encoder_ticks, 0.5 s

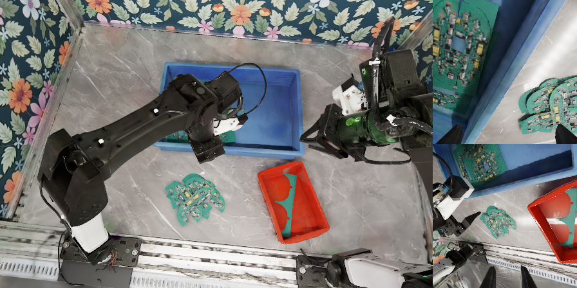R joints 18 80 98 -87 -24 38, 238 -157 294, 16 47 -87, -22 -84 -50, 18. L joints -41 107 92 -71 1 18, 275 67 126, 3 -3 -100, -86 -50 -1, 82. Camera -10 16 824, 38 2 -92, 10 -99 2
2250,2961,3163,1056,1774,2475,18,1585,3265,3092,1235,2059,2257,82

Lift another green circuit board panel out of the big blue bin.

2298,3015,3269,1137,1702,2594,18,1669,3412,3314,1158,2085,2431,83
